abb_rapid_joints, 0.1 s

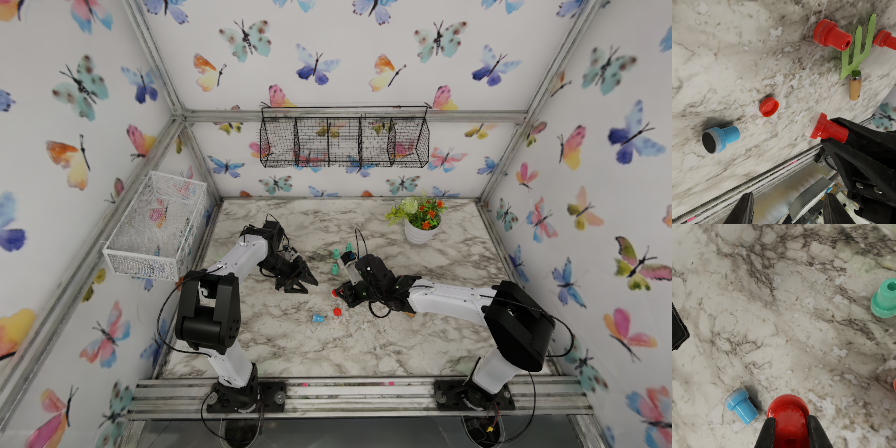R joints 50 96 55 -4 -9 23, 262 50 98, 33 64 -69, 58 -72 -39, 17. L joints -9 99 70 -65 44 -23, 265 144 126, -16 -68 -72, 30 -72 62, 42. Camera -128 75 887, 64 -1 -77, -1 -100 1
T_ROB_R: MoveAbsJ [50.4,96.4,55.5,-4.0,-8.9,23.2], vmax, fine, tool0;
T_ROB_R: g_MoveTo 16.5;
T_ROB_L: MoveAbsJ [-9.3,98.7,70.3,-65.1,44.4,-22.5], vmax, fine, tool0;
T_ROB_L: g_MoveTo 41.8;

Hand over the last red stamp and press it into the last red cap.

T_ROB_R: MoveAbsJ [53.1,98.4,60.4,-17.0,-5.4,12.1], vmax, fine, tool0;
T_ROB_R: g_MoveTo 0.0;
T_ROB_L: MoveAbsJ [-8.4,96.5,66.9,-68.3,40.8,-3.7], vmax, fine, tool0;
T_ROB_L: g_MoveTo 42.5;
